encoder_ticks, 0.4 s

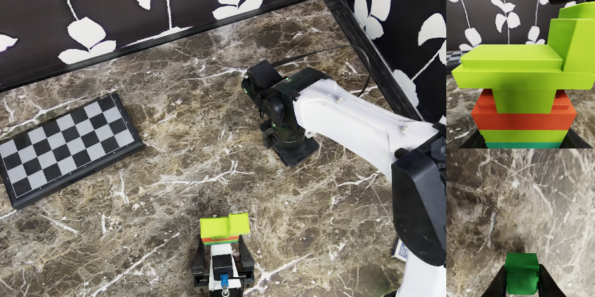R joints 14 115 83 -60 9 89, 362 -249 41, 0 -16 -99, -97 -24 4, 31. L joints -75 129 41 77 -59 -9, 245 -56 53, 96 -26 -11, -26 -96 1, 63. Camera 132 -15 763, 36 -14 -92, -35 -94 0
2209,3359,2995,1368,2153,3060,31,1194,3520,2519,2927,1380,1946,63

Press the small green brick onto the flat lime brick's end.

2363,3234,3097,1177,2136,2936,0,1194,3520,2519,2927,1380,1946,22
